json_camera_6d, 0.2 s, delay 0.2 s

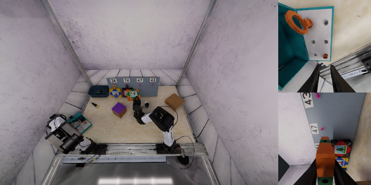R -25 58 897, -5 -75 67, -12 67 74, 30. L -553 339 787, -5 62 78, 79 50 -35, 24. Camera 893, 0 -66 -75
{"right": {"position": [-0.025, 0.058, 0.897], "rotation": [0.992, 0.044, 0.118, -0.117, 0.665, 0.737], "gripper": 0.030}, "left": {"position": [-0.553, 0.339, 0.787], "rotation": [0.611, -0.602, 0.514, 0.790, 0.503, -0.350], "gripper": 0.024}}

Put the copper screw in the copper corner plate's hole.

{"right": {"position": [-0.025, 0.058, 0.897], "rotation": [0.992, 0.046, 0.118, -0.118, 0.665, 0.737], "gripper": 0.000}, "left": {"position": [-0.552, 0.344, 0.791], "rotation": [0.604, -0.605, 0.519, 0.796, 0.498, -0.344], "gripper": 0.024}}
